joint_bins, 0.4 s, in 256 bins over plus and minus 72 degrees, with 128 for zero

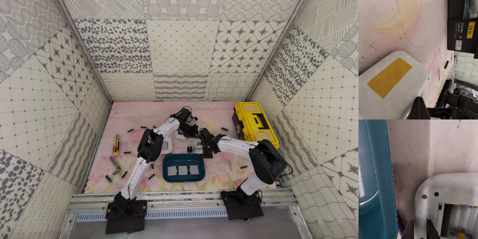R joints 32 93 50 -32 1 -55, 268 -139 34, 22 12 -97, 97 -8 21, 17. L joints -37 146 123 -44 50 -24, 367 -134 65, -27 -77 -58, -27 -52 81, 0. Camera -110 63 902, 60 -7 -80, -9 -100 2

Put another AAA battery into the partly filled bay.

128 128 130 133 130 129 47 128 128 128 128 128 128 0
